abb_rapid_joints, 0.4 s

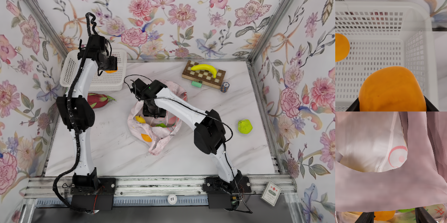R joints 48 126 118 -76 5 52, 310 22 126, 14 1 -99, -7 -100 -2, 49. L joints -4 136 134 -55 -3 -4, 586 272 158, 55 2 -84, 2 -100 -2, 67. Camera -89 -37 931, 46 0 -89, -1 -100 -1
T_ROB_R: MoveAbsJ [48.3,125.8,117.9,-75.8,5.3,52.3], vmax, fine, tool0;
T_ROB_R: g_MoveTo 49.3;
T_ROB_L: MoveAbsJ [-4.3,136.3,133.8,-54.5,-3.2,-4.0], vmax, fine, tool0;
T_ROB_L: g_MoveTo 66.6;

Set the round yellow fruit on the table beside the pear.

T_ROB_R: MoveAbsJ [46.6,125.4,111.4,-65.0,-1.1,52.1], vmax, fine, tool0;
T_ROB_R: g_MoveTo 50.3;
T_ROB_L: MoveAbsJ [-2.0,141.7,134.8,-45.0,-1.3,-1.6], vmax, fine, tool0;
T_ROB_L: g_MoveTo 62.4;
